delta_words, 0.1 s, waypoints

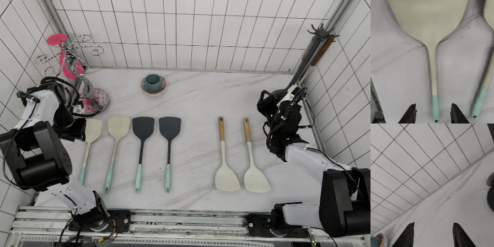R 323 644 535, 3 20 98, 76 63 -15, 38. L -381 742 400, 1 100 -4, 100 -1 -2, 35. Camera 850, 2 84 54, 100 -2 0

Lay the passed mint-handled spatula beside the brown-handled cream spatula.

R right 1 down 1 tipaway 0 open 1 L up 4 away 2 tipaway 1 open 1
